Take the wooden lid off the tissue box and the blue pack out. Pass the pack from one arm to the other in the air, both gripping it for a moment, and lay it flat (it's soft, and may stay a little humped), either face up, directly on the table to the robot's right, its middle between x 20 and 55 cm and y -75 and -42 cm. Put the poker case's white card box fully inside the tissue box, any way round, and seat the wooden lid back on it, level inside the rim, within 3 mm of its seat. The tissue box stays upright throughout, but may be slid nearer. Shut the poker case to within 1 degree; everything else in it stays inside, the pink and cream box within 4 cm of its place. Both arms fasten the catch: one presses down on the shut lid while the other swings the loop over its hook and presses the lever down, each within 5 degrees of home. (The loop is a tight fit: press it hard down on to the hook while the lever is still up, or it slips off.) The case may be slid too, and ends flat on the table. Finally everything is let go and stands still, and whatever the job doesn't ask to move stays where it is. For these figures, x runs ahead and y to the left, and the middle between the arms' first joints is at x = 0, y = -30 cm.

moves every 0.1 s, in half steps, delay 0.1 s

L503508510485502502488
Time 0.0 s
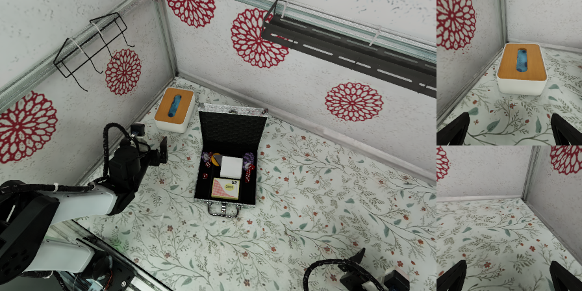C561 R600662254575522563565493425093 L442662353511531595599504488093

L507514519471502506488
L513510537456504505476
L513502546449504505483
L511508542440504505474
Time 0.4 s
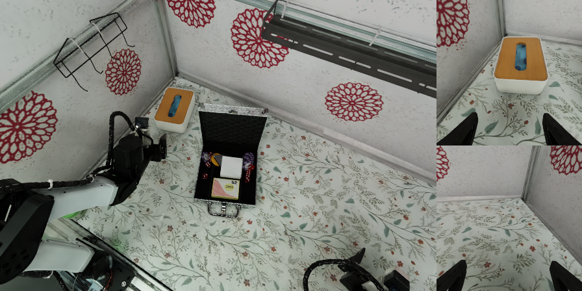C561 R600662254575522563565493425093 L444660361512545589599504485061

L511524533433504509483
L510546524426504512473
L506554518423504511482
L504550514423504511473
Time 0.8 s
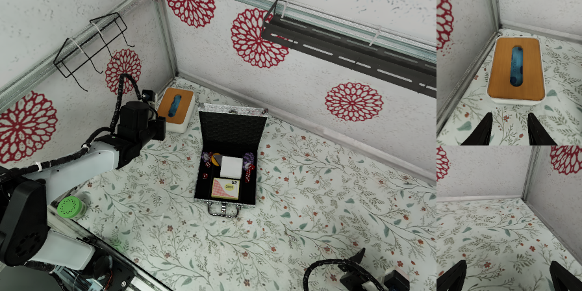C561 R600662254575522563565493425093 L448659371512567573598503482027

L503540512425504510482
L502538503426504509477
L498540492429504510486
L494550482427502511500
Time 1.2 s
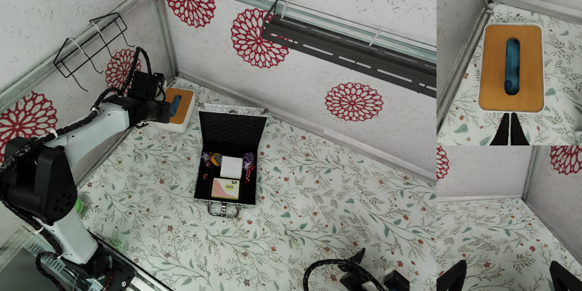C561 R600662254575522563565493425093 L451661379511585552598500479000

L494554482427502511500
L495546487442502509500
L491538482457502507500
L489526478469500507500
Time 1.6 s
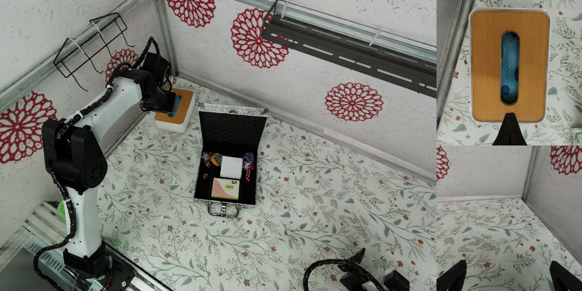C561 R600662254575522563565493425093 L452666383508594533598499479000

L490514487479500503500
L493510497485500502500
L492514498488500503500
L493514500488500503500
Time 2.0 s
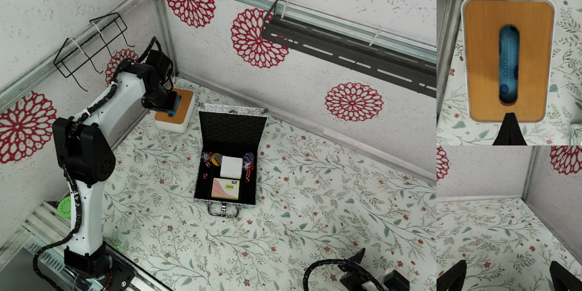C561 R600662254575522563565493425093 L453666384508595530598498479000

L495514503488500503500
L493514504489500502500
L491514496489500502500
L487514487489500504500
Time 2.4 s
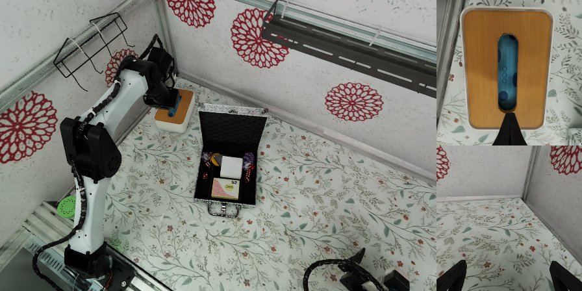C561 R600662254575522563565493425093 L454666386509595529598498479000

L487512487490500503500
L489510490492500502500
L490512492492500502500
L491510493492500502500
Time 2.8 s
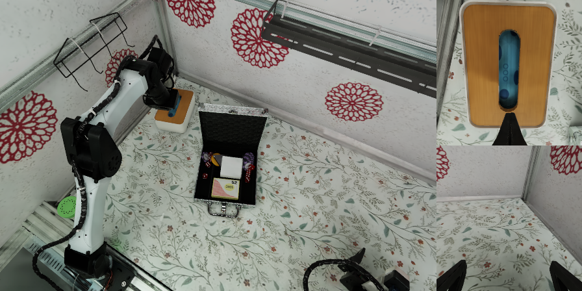C561 R600662254575522563565493425093 L453667386508596527598498479000

L494508494
L497504495
L500500496
hold
